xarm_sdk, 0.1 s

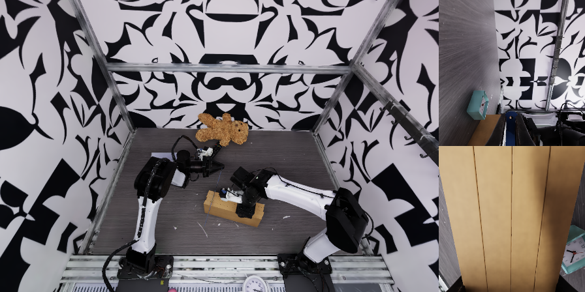R 198 -73 83, 3 15 -99, 96 -28 -1, 65. L 393 10 109, 2 -100 -1, -2 -1 100, 12. Camera -123 53 885, 64 -4 -77, -2 -100 3
right.set_servo_cartesian([198.4, -73.0, 83.1, -179.3, -8.9, 73.4])
right.set_gripper_position(583)
left.set_servo_cartesian([392.8, 9.9, 109.0, 90.7, -1.4, 1.3])
left.set_gripper_position(103)

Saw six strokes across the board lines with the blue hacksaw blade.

right.set_servo_cartesian([199.2, -72.0, 81.1, -179.6, -8.8, 73.4])
right.set_gripper_position(453)
left.set_servo_cartesian([394.7, 9.6, 108.1, 90.7, -1.5, 1.5])
left.set_gripper_position(0)
